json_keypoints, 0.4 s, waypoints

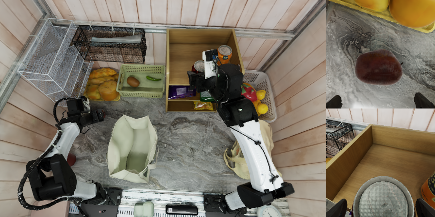R 484 -123 417, 87 33 -37, 36 -93 0, 87. L 392 406 93, 48 7 -88, 30 -95 9, 92. Camera 73 -2 930, 42 3 -91, 6 -100 0
{"right": {"points": [380.5, -162.5, 462.3, 465.3, -72.6, 417.6, 503.5, -172.5, 417.3]}, "left": {"points": [334.5, 397.4, 198.2, 408.6, 352.7, 98.0, 374.9, 459.0, 88.2]}}

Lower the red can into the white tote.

{"right": {"points": [383.8, -162.2, 459.1, 468.4, -71.8, 414.4, 506.9, -172.6, 413.9]}, "left": {"points": [324.6, 397.1, 221.3, 400.6, 351.9, 122.4, 367.7, 459.5, 112.5]}}
